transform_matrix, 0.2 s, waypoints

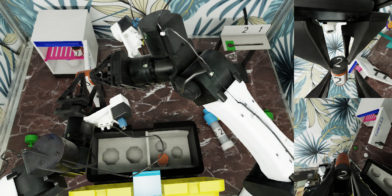R 268 99 419, 15 89 -43, 34 -45 -82, 35. L 261 127 396, 99 -10 7, 2 -41 -91, 53. Camera -3 -2 843, 45 0 -89, -1 -100 0
right matrix: 0.928 0.341 0.151 0.268 0.021 -0.452 0.892 0.099 0.372 -0.824 -0.426 0.419; gripper: 0.035
left matrix: -0.116 0.025 0.993 0.261 -0.907 -0.410 -0.096 0.127 0.405 -0.912 0.070 0.396; gripper: 0.053

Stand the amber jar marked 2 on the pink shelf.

right matrix: 0.928 0.345 0.144 0.267 0.026 -0.442 0.897 0.100 0.373 -0.828 -0.419 0.419; gripper: 0.025
left matrix: -0.104 0.035 0.994 0.263 -0.902 -0.425 -0.079 0.130 0.420 -0.905 0.076 0.402; gripper: 0.054
